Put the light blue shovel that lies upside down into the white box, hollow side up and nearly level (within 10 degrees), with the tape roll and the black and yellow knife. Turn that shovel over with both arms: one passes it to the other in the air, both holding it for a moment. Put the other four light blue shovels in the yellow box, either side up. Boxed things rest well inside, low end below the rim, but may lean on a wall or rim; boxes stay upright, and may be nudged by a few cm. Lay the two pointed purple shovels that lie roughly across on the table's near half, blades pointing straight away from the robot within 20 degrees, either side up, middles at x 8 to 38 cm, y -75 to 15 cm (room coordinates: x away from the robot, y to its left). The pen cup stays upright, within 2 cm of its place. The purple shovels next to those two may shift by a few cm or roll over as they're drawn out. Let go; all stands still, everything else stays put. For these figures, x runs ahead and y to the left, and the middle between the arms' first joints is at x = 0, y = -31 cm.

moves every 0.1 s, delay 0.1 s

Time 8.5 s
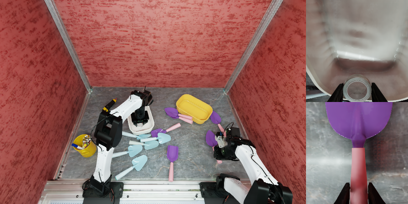C551 R599716322495599516600504505023 L483707367495600494596506526038

R508511511505502496490 L496530504502498502490
R508509511505501495490 L497524505503499502490
R508504511505501495490 L497512506503499502490
R507503509504501496490 L496505505503499502490
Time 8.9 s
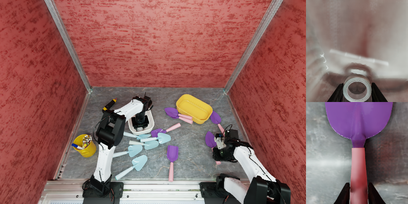C551 R599720323495598518600504504023 L483718367494600494596507527038

R507502506503501496490 L496500503502499502490
R506501505502501496490 L494498500501499503490
R506501503501501496490 L494497499501499503490
R506500502501501497490 L494497499501499503490
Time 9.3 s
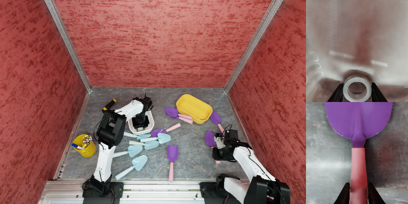C551 R599721324496598520600503504023 L483719368495600495596506527038

R506500502501500497490 L494497499501499503490
R506500502501500497490 L494498499
R506500502500500497490 L494498499
R505500501 L494497499
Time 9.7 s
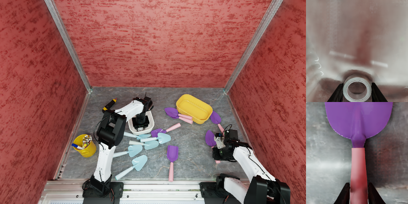C551 R600721325496598521600503504023 L483719368494600496596507527038

R504500501 L495497499
R502500500 L496498498
L498498498
L499498498
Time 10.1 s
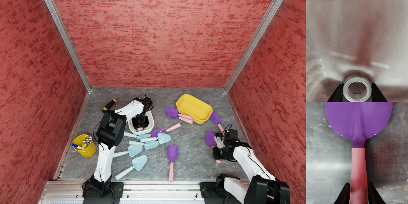C551 R601721325498598521600501504023 L482719368492600497596508528038

L500497498
L500497498
L500498498
L500498498
L500498498
L500498498
L501498499
L501498500
